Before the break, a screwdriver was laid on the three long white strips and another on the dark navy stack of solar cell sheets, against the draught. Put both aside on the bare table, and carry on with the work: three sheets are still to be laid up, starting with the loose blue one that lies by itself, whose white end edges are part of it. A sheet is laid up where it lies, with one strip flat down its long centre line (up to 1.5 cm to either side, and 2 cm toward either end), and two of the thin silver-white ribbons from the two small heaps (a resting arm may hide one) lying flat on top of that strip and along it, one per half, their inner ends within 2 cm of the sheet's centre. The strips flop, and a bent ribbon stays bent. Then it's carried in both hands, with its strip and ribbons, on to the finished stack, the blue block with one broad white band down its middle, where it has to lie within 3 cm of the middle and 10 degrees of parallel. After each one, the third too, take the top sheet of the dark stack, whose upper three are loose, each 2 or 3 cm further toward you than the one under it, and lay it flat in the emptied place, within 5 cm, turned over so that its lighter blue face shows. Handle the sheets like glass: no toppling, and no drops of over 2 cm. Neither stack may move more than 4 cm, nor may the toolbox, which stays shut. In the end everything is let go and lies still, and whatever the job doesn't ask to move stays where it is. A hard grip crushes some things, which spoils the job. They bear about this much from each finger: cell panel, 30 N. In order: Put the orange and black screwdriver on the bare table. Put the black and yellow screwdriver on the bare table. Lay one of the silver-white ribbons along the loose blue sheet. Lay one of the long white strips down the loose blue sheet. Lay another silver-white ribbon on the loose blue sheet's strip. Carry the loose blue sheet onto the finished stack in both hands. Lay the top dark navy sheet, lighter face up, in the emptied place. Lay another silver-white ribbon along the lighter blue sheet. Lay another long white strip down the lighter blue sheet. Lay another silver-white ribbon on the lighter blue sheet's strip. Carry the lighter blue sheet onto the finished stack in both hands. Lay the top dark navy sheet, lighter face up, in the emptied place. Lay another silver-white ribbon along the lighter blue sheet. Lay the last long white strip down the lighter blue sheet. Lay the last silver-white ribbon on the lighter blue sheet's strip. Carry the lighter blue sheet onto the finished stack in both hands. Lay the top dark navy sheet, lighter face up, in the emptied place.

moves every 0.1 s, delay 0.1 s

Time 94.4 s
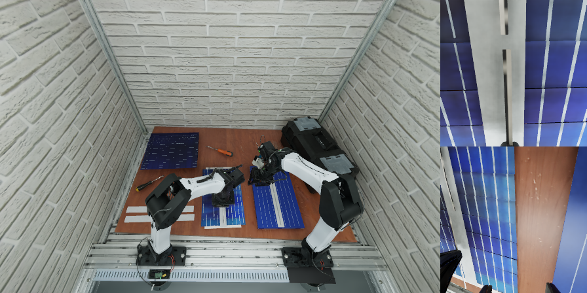C550 R545695351457590494590543503040 L510717333503600498600497506003

L497510499501499503498
L497507501501499503498
L499502502
L499500502
hold
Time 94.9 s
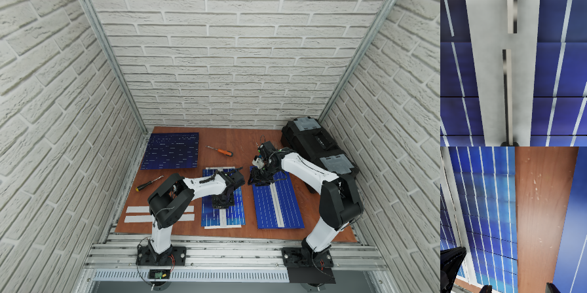C550 R545695351457590494590543503040 L509720332500600498600500507003

hold
hold
hold
hold
L501499500500501500514
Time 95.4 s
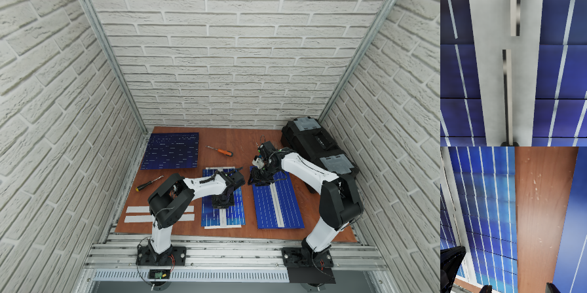C550 R545695351457590494590543503040 L509720332500600499600500507003

L501499501500501500509
L501499500500501500506
hold
hold
hold
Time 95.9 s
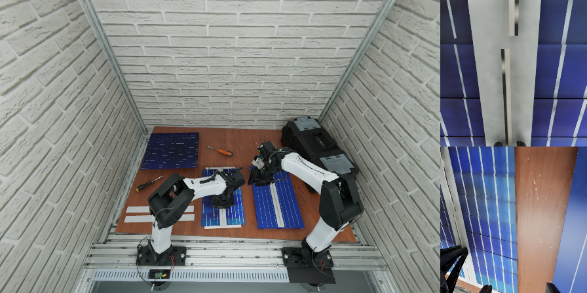C550 R545695351457590494590543503040 L509720332500600499600500507012

hold
L499499500
L499498500
L499490500500500499500
L498483501
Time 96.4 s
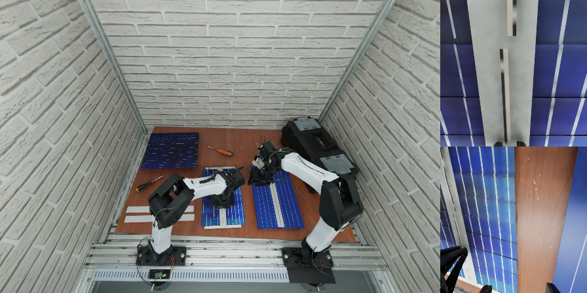C550 R545695351457590494590543503040 L509719332500600499600500507012

L489475507500500492500
L481467514501500484500
L464466525502500470500
L452472532502501461500
R492505500 L452484533503504456500
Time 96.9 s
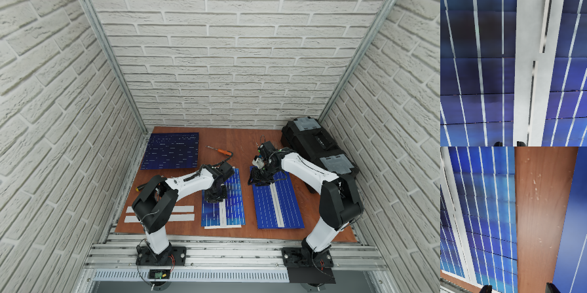C550 R545695351457590494590543503040 L496710340518598500597482513012

R485510500 L463491533505507454500
R474521499 L483498524507511460500
R464533498 L496501517508512467500
R466543498 L508504508508511477500
R473549498497501499500 L511506502506509484500
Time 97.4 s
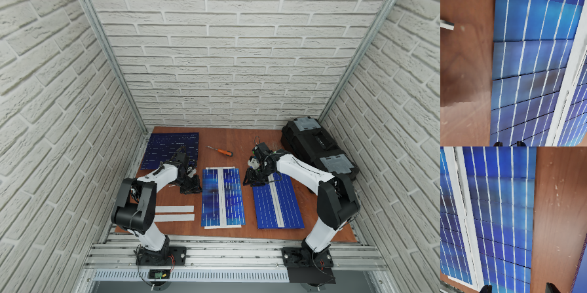C550 R536699351456590495590544505040 L483711350554584500583446513012

R486541499498502498500 L510501501505505489500
R493532501 L508499502504503492500
R497522500 L506498501503502494500
R498519498 L504499500502501494500
R500519495497499498500 L504499500502501494500
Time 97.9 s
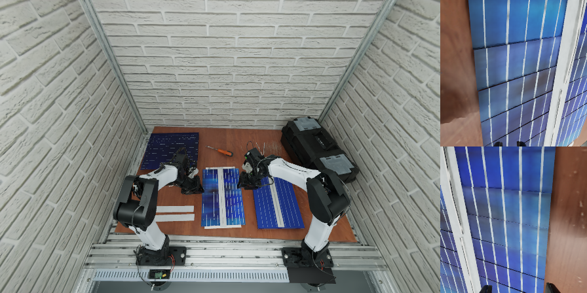C550 R533705352456590497590544503040 L484711350558581500581442508012

R501519493496499498500 L504499499502501495500
R501519492496499498500 L503499500501500496500
R501519492496499498500 L502499500501500497500
R501516493497499498500 L501498501
R499509496
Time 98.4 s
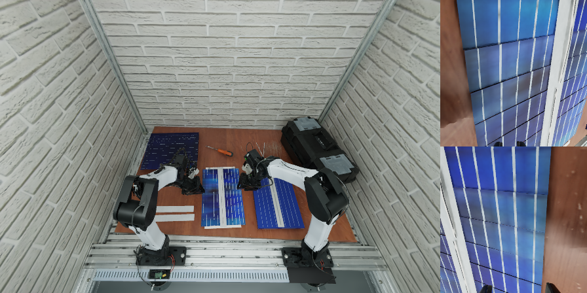C550 R534709351458590494591542502040 L485711350562579500578438507012

R498502499
hold
hold
hold
hold
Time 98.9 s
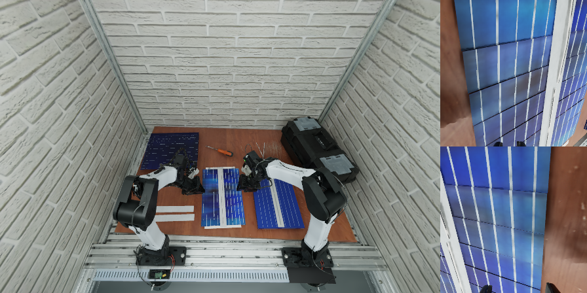C550 R533710351458590494590543503040 L486711350562578500578438507012

L503499503500500504489
L507499505500500507489
L516498513499500517500
L524496522499499525500
L531497531499498535500
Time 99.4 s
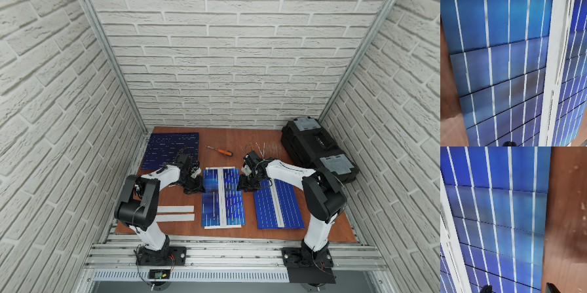C550 R533710351458590494590543503040 L491710352554584499584446503000

L530501532497495542500
L524506527496493544500
L516509521496491542500
L505514511496491535500
L498517504497492528500
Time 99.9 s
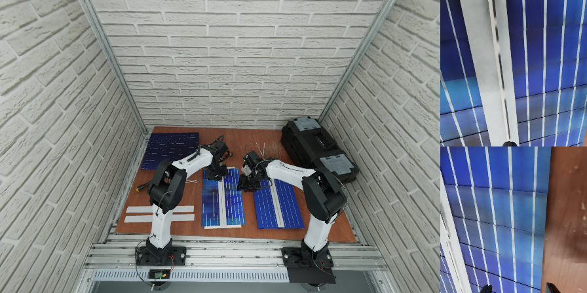C550 R533710351458590494590543503040 L510710366518598500598482500000

L494517498497493520500
L495515498498494514500
L497511500500495510500
L499508501501497507500
L499506501501498506500
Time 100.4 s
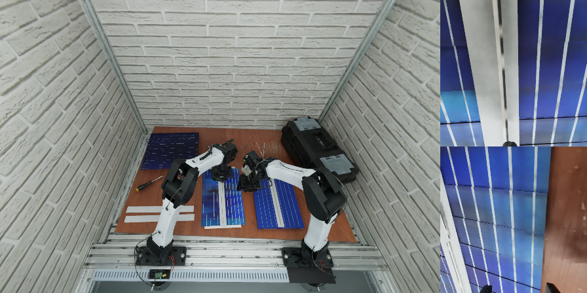C550 R533710351458590494590543503040 L510716365505600497600495505000

L498504502501498505500
L498504502501498505500
L498504502501498505500
L498504502501498505500
L498503501501498505500
L498501500500499503500
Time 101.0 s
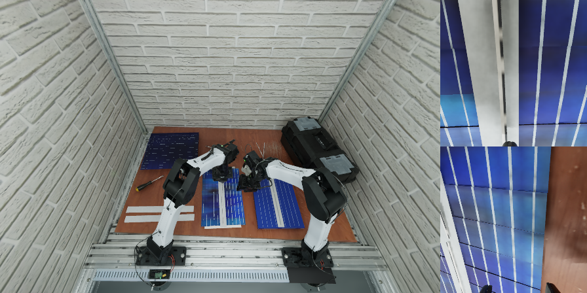C550 R533710351458590494590543503040 L510717365502600498600498506000

L498499500
hold
hold
hold
hold
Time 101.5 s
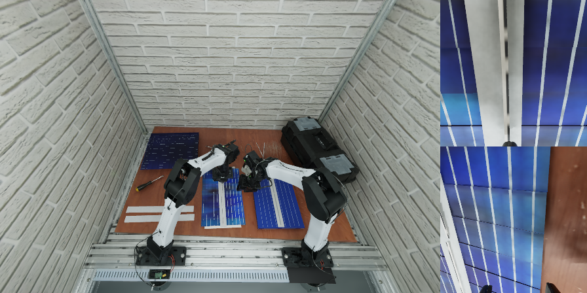C550 R533710351458590494590543503040 L509716365501600498600500506000

hold
L500502500
L500503500
L500505500
L500508500
L500511500
L501513499
L500514498
L499513498
L499511498
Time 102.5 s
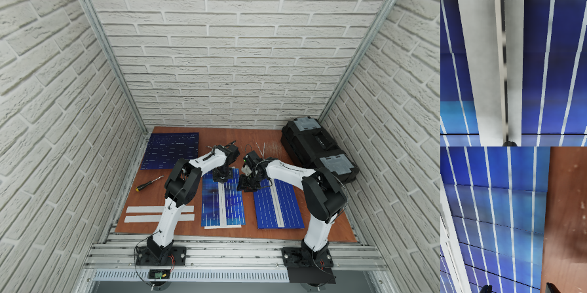C550 R533710351458590494590543503040 L509719365500600498600500506000

L500509499
L500508498
L499507498
L499507498
L499507497
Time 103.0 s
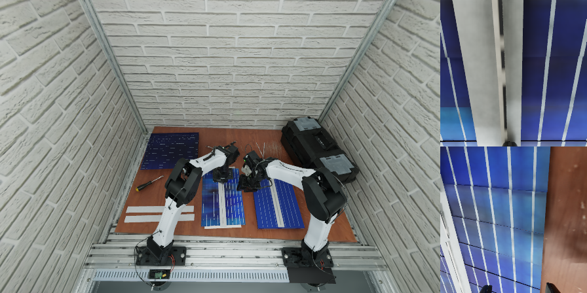C550 R533710351458590494590543503040 L509720366501600499600499506000

L499507497
L499505498
L499505498
L499505497
L499503497
L498502497
L498498497
L499493497
L496484495500500498500
L493476493500500495500
L482469486500501487500
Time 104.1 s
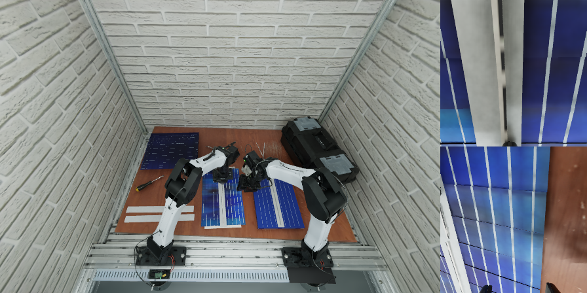C550 R533710351458590494590543503040 L509720365501600498600499507000

L473463482501500478500
L462461479504500465500
L461462480507501455500
L469471482509503454500
L480478487511505455500
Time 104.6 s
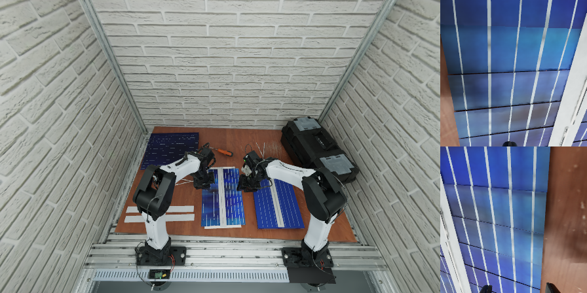C550 R533710351458590494590543503040 L487712352532595495594469517000

L495487495512508464500
L503491498511509472500
L510491505511508481500
L511490508511506487500
L510490508509505491500
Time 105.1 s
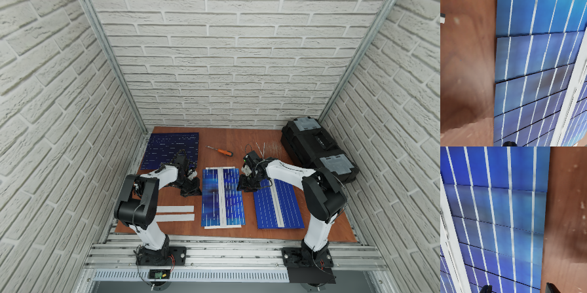C550 R533710351458590494590543503040 L483714348557582497582444513000

L508490506507503493500
L506489505505503494500
L505490504504502494500
L505490504504502495500
L505490504504502495500
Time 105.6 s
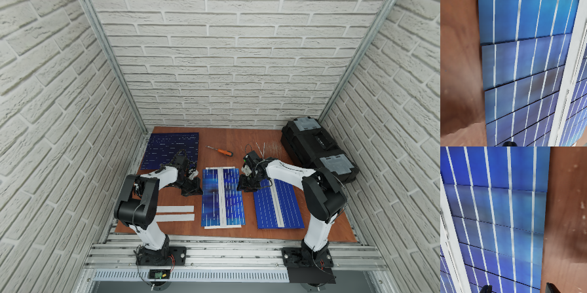C550 R533710351458590494590543503040 L484713349559581499580441510000

L504491503504502496500
L503492503503501497500
L502493503503500498500
L501495503
L500497502
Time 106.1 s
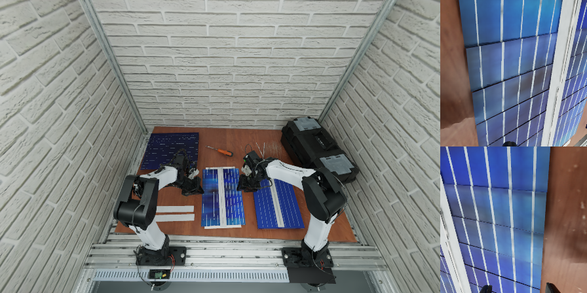C550 R533710351458590494590543503040 L485711349562578500578438507000

hold
hold
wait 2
R500501500 L500502499499500501540
R499503499 L500504499499500501540
R498507499 L501508498499500501525
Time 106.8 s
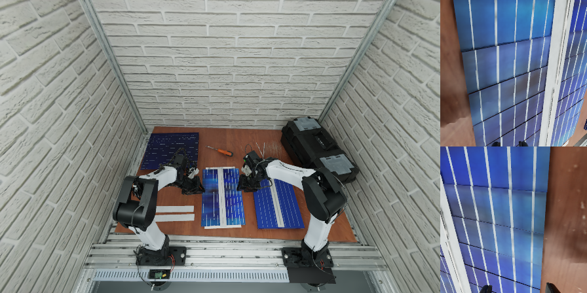C550 R533710350458590494591542503040 L486711350562578501578438507038

R497510499 L501512498
R496513501 L502516498
R496516502 L502518498
R496517502 L502519499
R497517502 L501519499
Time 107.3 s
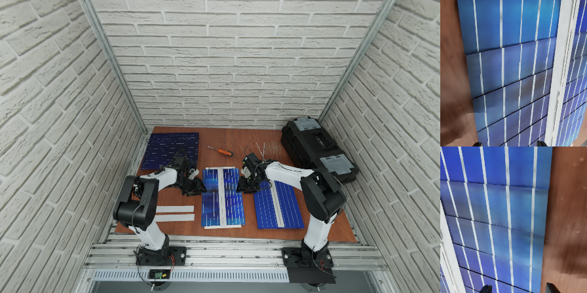C550 R533713349458590494590542504040 L485714350563578502578437506039

R497513503 L501516499
R498510503 L501514499
R498508503 L501511498
R499507502 L501510498497500501500
R499507502 L501509497497500501500
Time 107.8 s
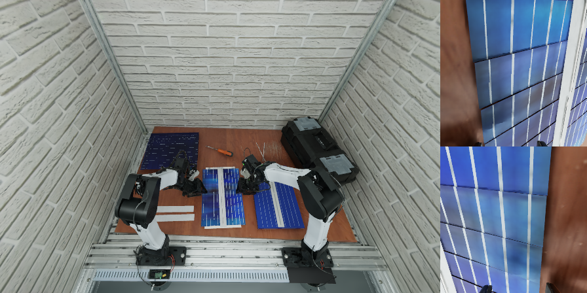C550 R532715350457590494590543504040 L486716350563578503578437505039

R499507502 L501509497497500501500
R499507501 L501509497497500501500
R500506501 L501508497497500501500
R500503501 L500505497
R500503500 L500505497
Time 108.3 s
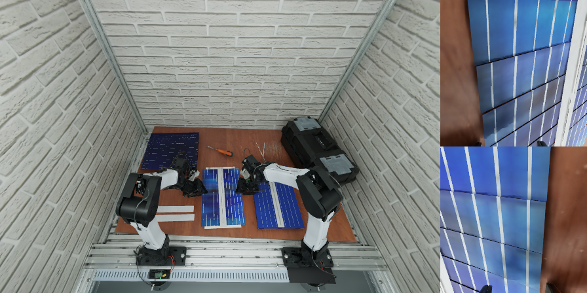C550 R532716350457590494590543503040 L486717350563577502577437506039

R500503500 L499505497
R500503500 L499505497498499502500
R501503499 L498505497498499502500
R501503499 L498505497498500502500
R501503499 L498505497498500502500
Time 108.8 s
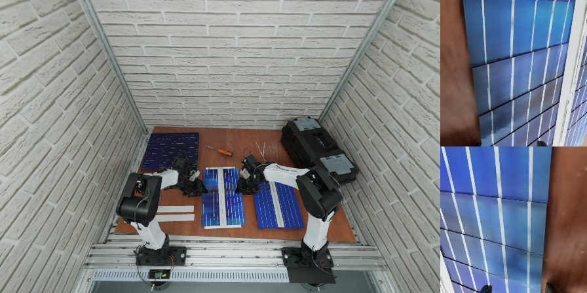C550 R532716350457590495590543503040 L486717350564577502577436506039

R501503499 L498505496498500502500
R500502499 L498505497498500502500
R500502499 L499505497498500502500
R498502499 L500504497498500502500
R497502499 L501504497498500502500
R495501499 L503503497498500502500
R493500499 L504502497498500502500
R493500498 L504502497498500502500
R492500498 L505501497498500502500
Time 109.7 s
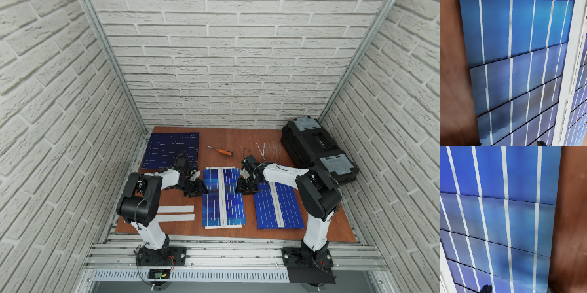C550 R531716350458591495591542503040 L487717350564577502577436507039

R490499498 L506501497
R489498498 L508500498
R488497498 L508499498
R487496498 L509497498
R486493498499498503500 L510494497
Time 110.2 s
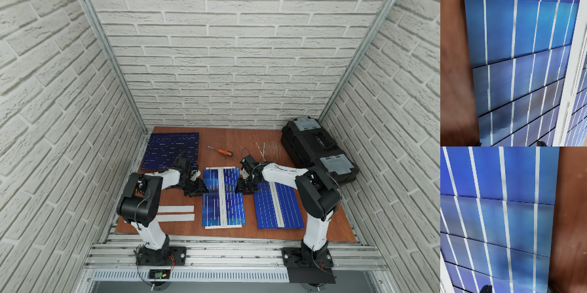C550 R531716350460592495592540502040 L487717350561579502579439508039

R486490498499498503500 L510491497
R486488498499498504500 L510488497
R486485498499498504500 L510485497
R486484498499498505500 L510484497500502497500
R485483499500498505500 L509483499501502497500
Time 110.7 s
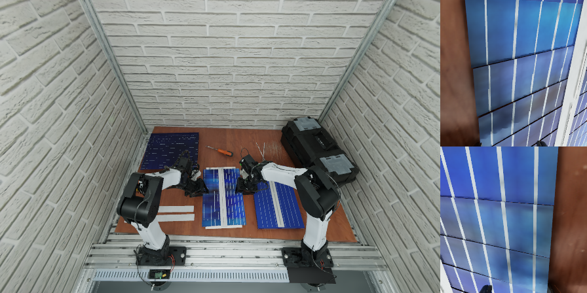C550 R532716350463593494593538501040 L488717350559581501580441509039

R485483500501498506500 L508483501501501496500
R484483501501498507500 L508483502502501496500
R484483503502498507500 L508483503502501496500
R484483503502498507500 L508483503503501496500
R484483503502498507500 L508483504503501496500
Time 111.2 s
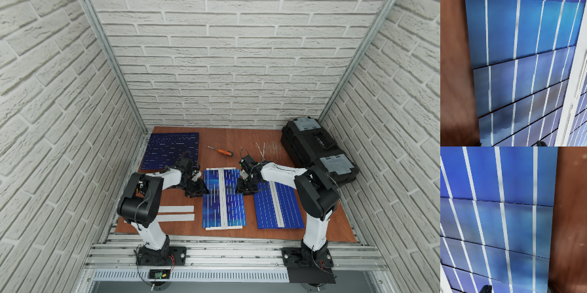C550 R532716349463593493593537500040 L488717348558581499581442510039

R485483503502498507500 L508483505504501496500
R485485504502498507500 L508485507504501495500
R486487503502498507500 L508488507504502495500
R487488503502499507500 L508491506503502495500
R487489503502498507500 L508493506503502495500
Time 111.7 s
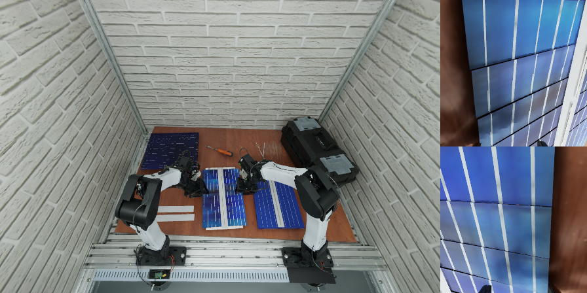C550 R531715349463593493593537500040 L488715348558581499581442510040

R487489503502498507500 L508493505503502495500
R487489503502498507500 L508494505503502495500
R487489503502498507500 L508494505503501495500
R487487503502498507500 L508492505503502495500
R487485503502498507500 L508491505503502495500
R487481503502498507500 L508486505504502495500
R487477503503498507500 L508483505504501495500
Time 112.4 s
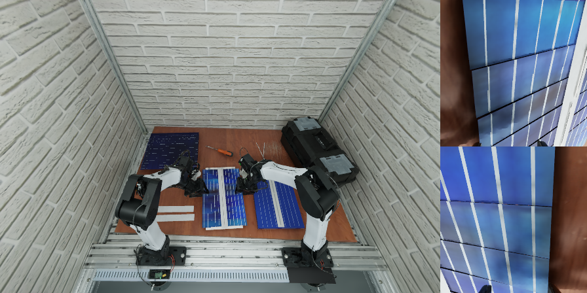C550 R531714349464593492593536500040 L488714348558581499581442511040

R488472503503498507500 L509478504504501495500
R489468503503498507500 L509476504503502495500
R495466503503498507500 L515477504503502495500
R501466503503499507500 L521478503502502495500
R515470503504499508500 L535481503502502495500
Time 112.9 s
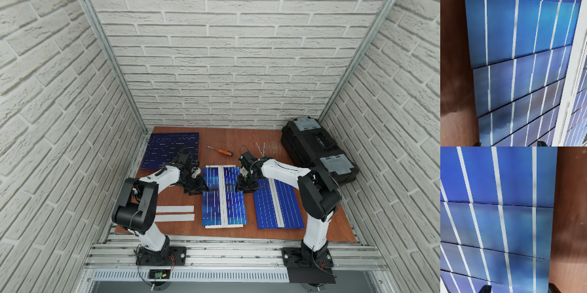C550 R532709349465593491593536499040 L489708349558581500581442509040

R524472504504498508500 L544482504502502495500
R534477503504498508500 L554484505502502495500
R539484499503496508500 L559486508502501495500
R543491494501495507500 L563490512502500495500
R545494491500495507500 L565494516503499495500
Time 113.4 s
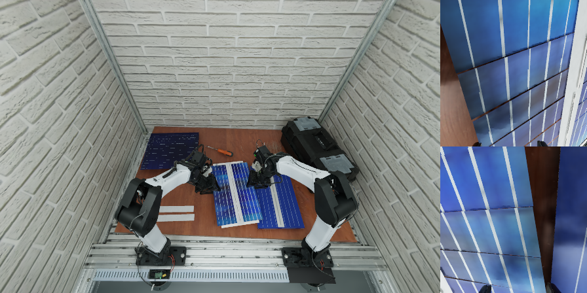C550 R550703352463593497593537496041 L506702346558582496582443507040

R546496488500494507500 L566496518504499495500
R547497485499494507500 L567496520505498495500
R547498483498494506500 L567496523506498495500
R547500481497494506500 L567496524507498495500
R544502478496493506500 L565498524508497494500
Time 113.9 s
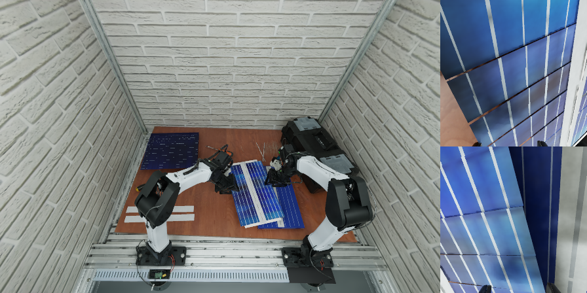C550 R573702355462592502592538496041 L530702346557582492582444507040

R542503476495493506500 L563499523508497494500
R538504473494493506500 L559500522508497495500
R536505472493494506500 L557501523508497495500
R528507472492494506500 L550503523508497496500
R520510472490494506500 L543505522507497496500
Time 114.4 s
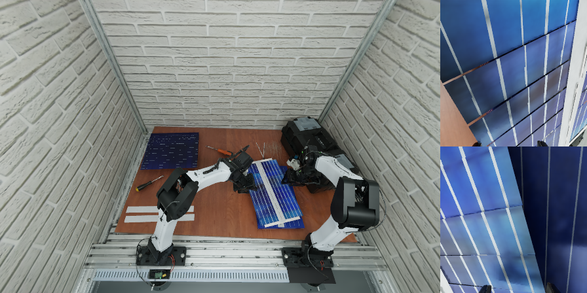C550 R593702355462592506592538498041 L550703346558581492581442505040

R508512472489494507500 L531508522507497496500
R500512472489495507500 L523509521507497496500
R494512472489496507500 L517509520507497496500
R492512473489497507500 L515509521508497495500
R491512473489498507500 L514508521509498495500
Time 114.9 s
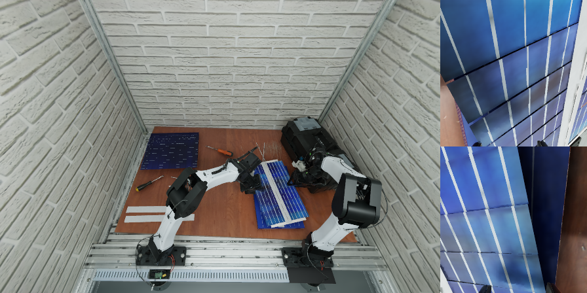C550 R598705355462592505593538502041 L555706346557582492582443507040

R491512473489498507500 L513507521509498495500
R490510472489499507500 L513506520509498495500
R490510471489499507500 L513506519508498495500
R490509471488499507500 L512507519508498495500
R490508471488499507500 L512506519508499495500
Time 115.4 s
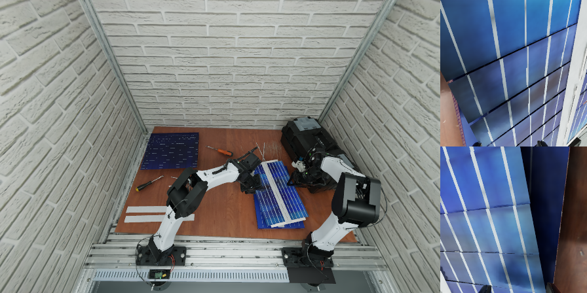C550 R598706355462592505593538502041 L555706347557582492582443507040

R490508472488499507500 L512506519508499495500
R489507473489499507500 L512505518508499495500
R489503477490499506500 L512499516508499494500
R489500481492499506500 L513494515508500493500
R490499482492500506500 L513493514507500493500
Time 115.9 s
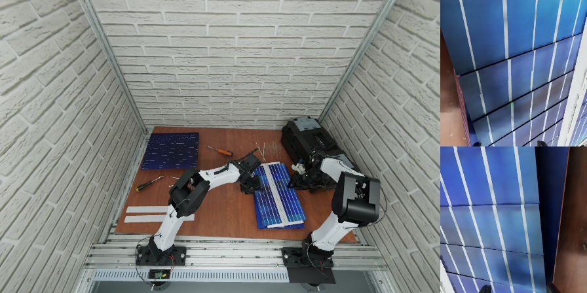C550 R598708353461592502592539501041 L555709348555583494583445507040

R490499482492500506500 L513492513507500493500
R489499482492500506500 L513492513507500493500
R490499483493500506500 L513492513506500492500
R490499483493500506500 L513492513506500492500
R490499483493500506500 L513492512506500492500
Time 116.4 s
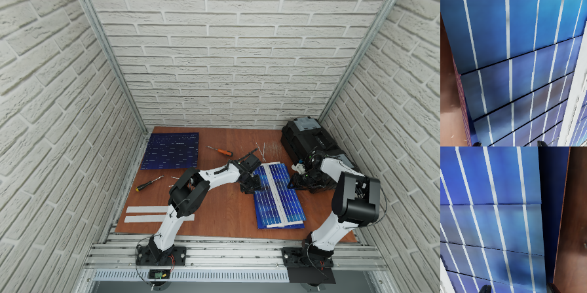C550 R598708352461592502592539501041 L555709349555583495583445507040

R490500483493500506500 L513492512506501492500
R489500482493500506500 L513492513506501492500
R489500480493500506500 L513493514506500492500
R490500478493500506500 L513493515506500493500
R490500476493500506500 L513493516506501493500
R490500474493499506500 L513494518506501493500
R490501474493500506500 L513493518506501492500
R491501475493500505500 L514491518507501492500
R492502477493500505500 L514490517507501491500
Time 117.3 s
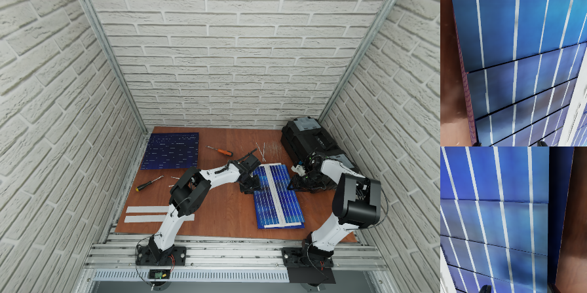C550 R598709350461592501592539502041 L554712350554584494584446509040

R494502480493500505500 L513491515507502491500
R495503482493500505500 L512492514507502491500
R496503483493500505500 L511495512507502492500
R498503485493501505500 L508497510506502492500
R499504486492501505500 L506498508506502492500
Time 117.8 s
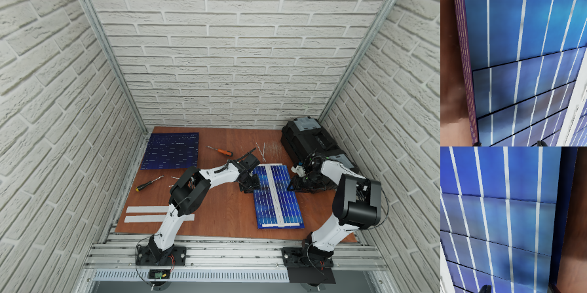C550 R598709350461592501592539503041 L554712351555583496583445508040

R499504487492501505500 L505498507506502492500
R501504489492501505500 L503497506506502493500
R503505489492501505500 L501497505505502494500
R505505489492501504500 L499496505505502495500
R508506487491502502500 L497492505504501496500
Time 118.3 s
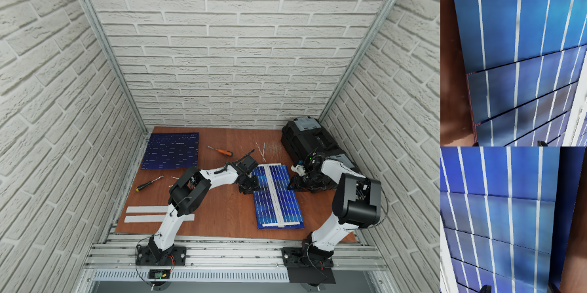C550 R597708351457590502590543505041 L554714351558581497581442507040

R511507485491502501500 L494490505504501496500
R517507485490502498500 L491488504503501498500
R520505485490502497500 L488485504503501498500
R521498484490502497500 L488478503
R520492484491502496500 L487471503
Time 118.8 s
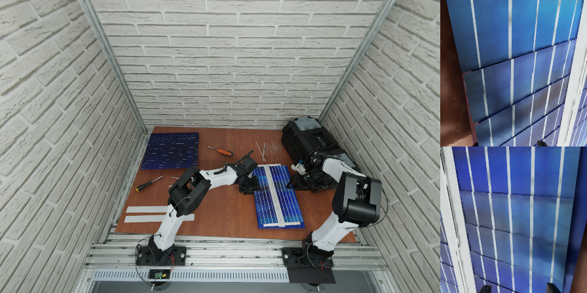C550 R597706352453588502588547504041 L555712350561579497579439504040

R519485484491502496500 L486467504
R518481486492501495500 L485467504
R516482488494501495500 L486472505
R513485490495500494500 L486476505
R512491490496500494500 L486484505501498503500
